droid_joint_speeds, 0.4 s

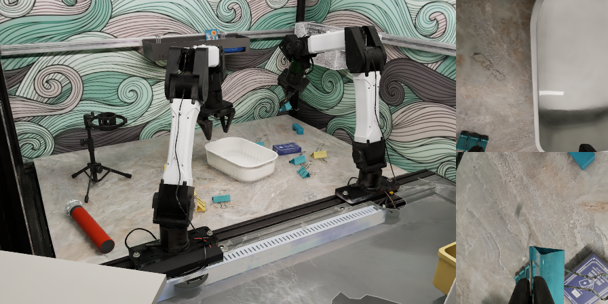R joints 0 102 89 -44 9 57, 454 -329 192, 53 -16 -83, -76 -54 -37, 1. L joints -38 121 114 -78 5 -50, 327 30 152, 2 -12 -99, 19 -97 12, 65. Camera -756 567 603, 81 -43 -39, -47 -88 0

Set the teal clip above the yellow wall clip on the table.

[-0.07, 0.06, -0.30, 0.38, -0.04, -0.06, 1.00, -0.03, -0.02, -0.26, 0.25, -0.01, -0.09, 0.55]
